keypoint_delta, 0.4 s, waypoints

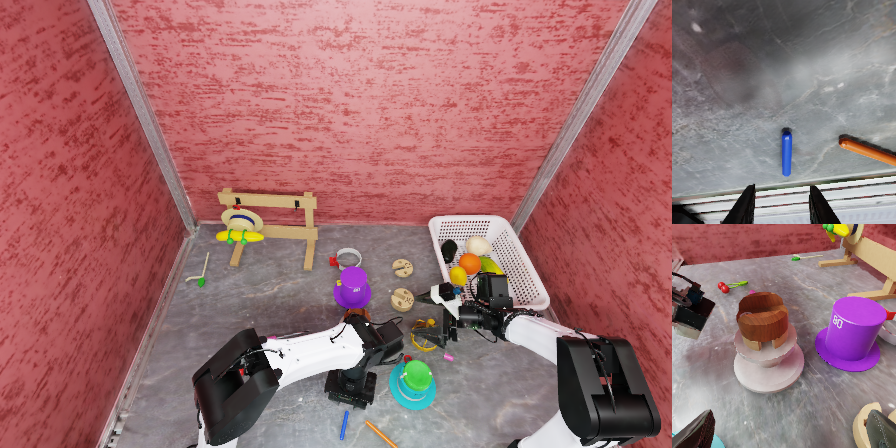R 219 756 418, -93 31 21, 22 0 98, 87. L 38 821 236, -6 98 -18, 97 2 -24, 29. Camera 888, 1 72 69, 100 -2 0

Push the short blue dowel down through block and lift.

R500500500499500496501500505 L501541495498500503507501500
